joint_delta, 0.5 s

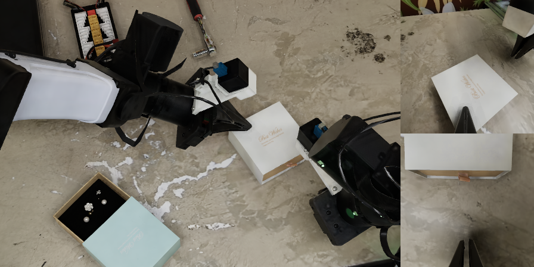R joints 41 37 15 -47 8 19, 123 -223 27, 35 13 -93, 35 -94 0, 8. L joints -45 126 73 7 48 38, 263 -133 48, -22 -85 -48, -97 25 0, 0. Camera -120 4 725, 49 -10 -87, -20 -98 0

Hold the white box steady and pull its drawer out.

R483537495572506484520 L500501501485492501500
